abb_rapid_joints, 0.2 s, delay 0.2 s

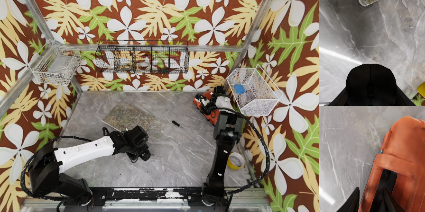R joints -13 131 108 -46 -18 -57, 522 -368 50, 38 21 -90, 70 -70 13, 35. L joints -53 87 59 -39 0 -90, 206 29 94, 22 -32 -92, 54 -75 38, 57. Camera -118 -57 882, 63 -1 -78, 0 -100 1
T_ROB_R: MoveAbsJ [-13.1,130.9,107.6,-45.9,-18.2,-56.9], vmax, fine, tool0;
T_ROB_R: g_MoveTo 34.9;
T_ROB_L: MoveAbsJ [-53.3,86.7,59.2,-39.2,0.3,-89.5], vmax, fine, tool0;
T_ROB_L: g_MoveTo 56.6;

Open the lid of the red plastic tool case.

T_ROB_R: MoveAbsJ [-13.5,133.9,109.4,-46.7,-18.8,-57.9], vmax, fine, tool0;
T_ROB_R: g_MoveTo 35.0;
T_ROB_L: MoveAbsJ [-53.2,86.3,59.1,-38.4,-0.1,-89.7], vmax, fine, tool0;
T_ROB_L: g_MoveTo 30.1;
